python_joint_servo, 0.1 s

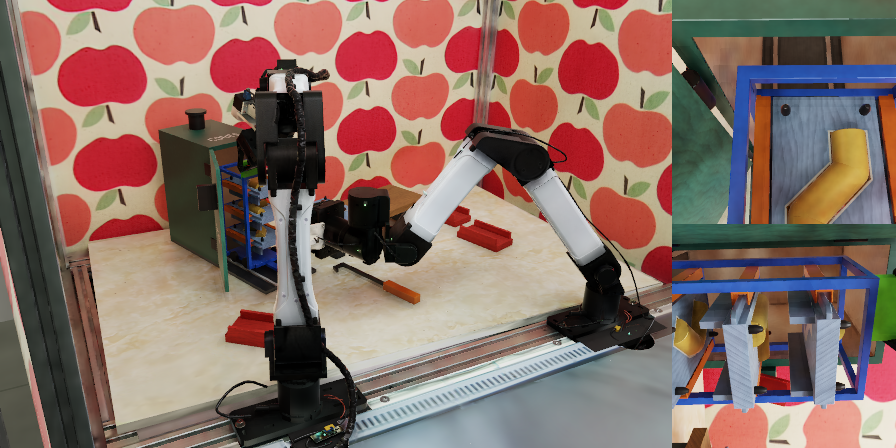R joints 65 127 73 55 46 -90, 348 153 160, 95 32 0, 0 0 100, 43. L joints -21 100 100 -51 -27 -31, 450 215 249, 67 24 -71, 33 -94 0, 46. Camera -699 577 632, 83 -40 -40, -43 -90 0
right.servo_j([1.130, 2.218, 1.273, 0.954, 0.797, -1.579])
right.gripper.move(0.043)
left.servo_j([-0.364, 1.754, 1.738, -0.895, -0.478, -0.537])
left.gripper.move(0.046)

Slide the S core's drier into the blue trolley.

right.servo_j([1.096, 2.182, 1.236, 0.961, 0.803, -1.578])
right.gripper.move(0.044)
left.servo_j([-0.339, 1.786, 1.780, -0.898, -0.452, -0.517])
left.gripper.move(0.030)
